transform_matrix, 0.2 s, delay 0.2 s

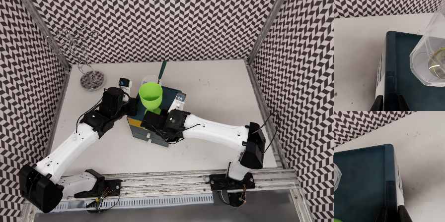R 258 -50 232, 80 -18 -57, -34 -92 -18, 15. L 318 118 231, 72 -40 -57, -34 -92 21, 15. Camera -165 7 971, 50 -3 -87, -5 -100 0
right matrix: 0.496 -0.342 0.798 0.258 -0.344 -0.922 -0.181 -0.050 0.797 -0.184 -0.574 0.232; gripper: 0.015
left matrix: 0.606 -0.342 0.718 0.318 -0.048 -0.917 -0.396 0.118 0.794 0.206 -0.572 0.231; gripper: 0.015

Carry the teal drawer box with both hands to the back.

right matrix: 0.459 -0.341 0.821 0.261 -0.352 -0.918 -0.184 -0.051 0.816 -0.205 -0.541 0.240; gripper: 0.009
left matrix: 0.578 -0.341 0.741 0.321 -0.029 -0.917 -0.399 0.117 0.815 0.209 -0.540 0.242; gripper: 0.008
